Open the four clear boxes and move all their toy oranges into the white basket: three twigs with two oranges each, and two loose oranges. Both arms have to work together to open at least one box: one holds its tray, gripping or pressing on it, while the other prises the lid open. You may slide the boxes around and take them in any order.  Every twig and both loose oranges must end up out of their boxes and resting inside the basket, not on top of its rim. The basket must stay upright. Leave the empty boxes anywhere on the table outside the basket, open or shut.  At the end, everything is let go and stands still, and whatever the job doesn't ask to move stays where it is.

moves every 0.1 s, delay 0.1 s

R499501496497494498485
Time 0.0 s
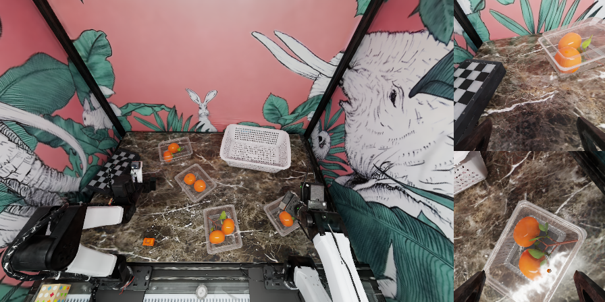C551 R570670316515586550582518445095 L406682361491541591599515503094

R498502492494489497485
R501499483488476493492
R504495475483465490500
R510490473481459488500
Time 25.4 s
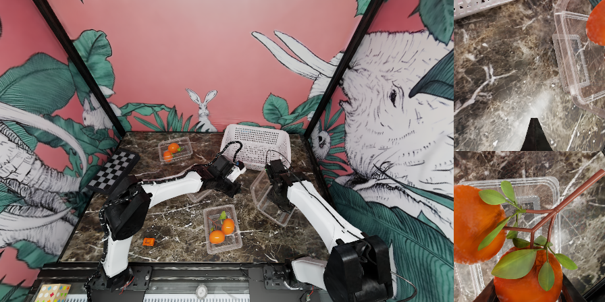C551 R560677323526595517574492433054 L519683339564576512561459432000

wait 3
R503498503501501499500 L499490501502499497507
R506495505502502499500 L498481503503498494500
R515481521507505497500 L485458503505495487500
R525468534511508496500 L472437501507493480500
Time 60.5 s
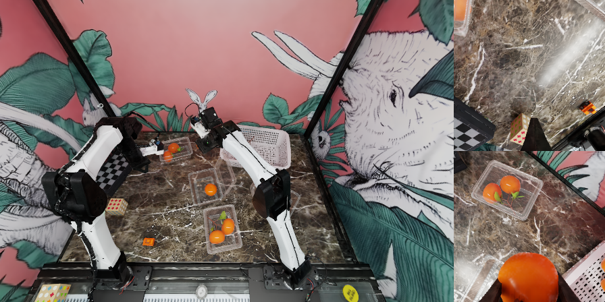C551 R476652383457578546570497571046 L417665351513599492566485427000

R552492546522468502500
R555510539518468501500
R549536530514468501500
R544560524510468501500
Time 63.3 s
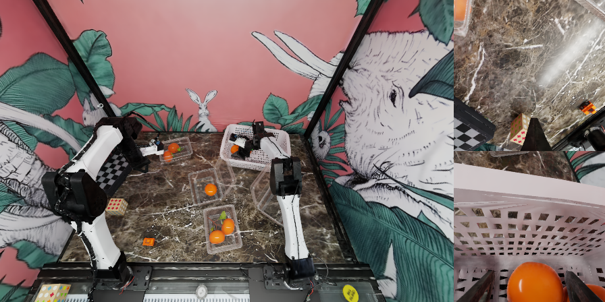C551 R511692406428564527519481596076 L417665351513599492566485427000

R501503499
R501502499
hold
hold
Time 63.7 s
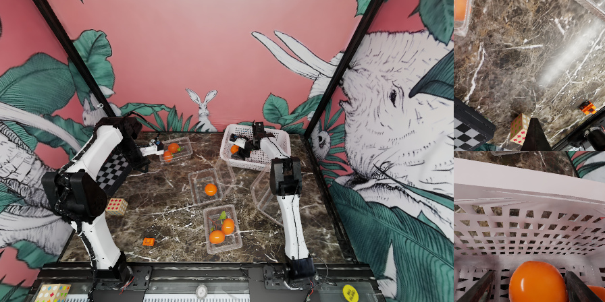C551 R511693406428565526519482596076 L417665351513599492566485427000

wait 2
R503495499
R505489497
R510472492
R516455488500501499500
R515435494503505497500
R511415505509508496500
R495394507516509496495
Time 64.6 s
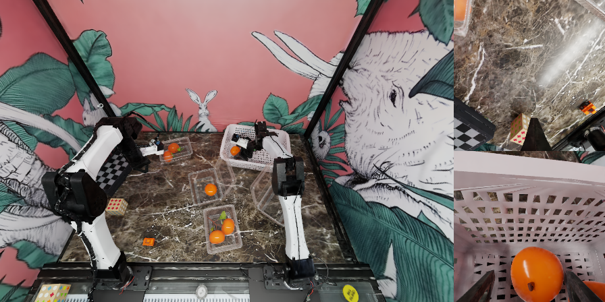C551 R515690403432569525522487597076 L417665351513599492566485427000

R484379506519510496495
R468377492519508496500
R458381480517506495500
R453403461512503492500
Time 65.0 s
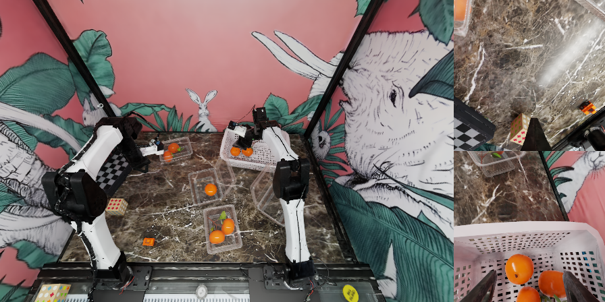C551 R510666403440570538528474592071 L417665351513599492566485427000

R452421449509501489500
R455452436504496484500
R457473429501492480500
R467499427498488477500
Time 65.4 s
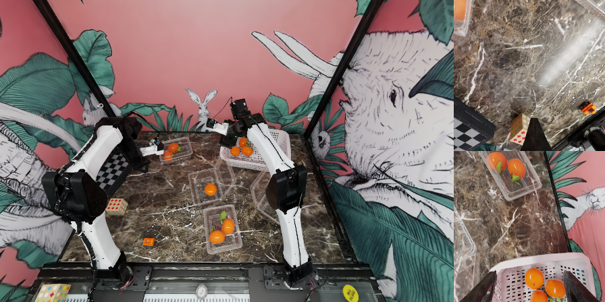C551 R492651387448576538520467592071 L417665351513599492566485427000

R477518427495486474500
R490531432493484473500
R497533437493482474500
R504536445492482478500
